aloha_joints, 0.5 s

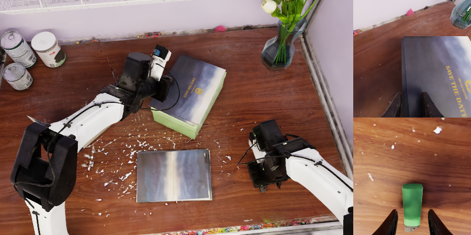R joints 17 86 44 -46 0 4, 224 -235 24, 4 1 -100, 23 -97 0, 44. L joints -24 119 84 -4 9 0, 507 42 107, 61 -48 -63, -53 -84 12, 30. Camera 9 -6 874, 43 2 -90, 1 -100 -2
[-0.419, 2.078, 1.466, -0.078, 0.164, 0.001, 0.32, 0.302, 1.497, 0.771, -0.801, 0.003, 0.067, 0.47]

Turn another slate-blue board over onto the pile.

[-0.482, 2.071, 1.468, -0.089, 0.142, -0.049, 0.32, 0.252, 1.383, 0.966, -1.081, -0.054, 0.047, 0.48]
